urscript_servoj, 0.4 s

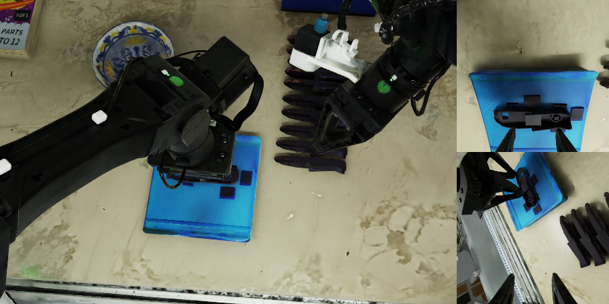R joints 22 106 85 -77 -40 -28, 255 -90 138, -34 56 -75, 59 -50 -64, 39. L joints -43 102 73 -56 2 -35, 243 72 66, 2 -7 -100, -14 -99 7, 40. Camera 3 2 860, 31 4 -95, 1 -100 -4
servoj([0.3808, 1.8482, 1.4828, -1.3438, -0.6924, -0.4802]) # right
rq_move(148) # right
servoj([-0.7459, 1.7795, 1.2674, -0.9844, 0.0291, -0.6044]) # left
rq_move(145) # left

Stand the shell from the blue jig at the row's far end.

rq_move(150) # right
servoj([-0.7486, 1.7554, 1.3204, -1.0504, 0.0347, -0.2842]) # left
rq_move(143) # left
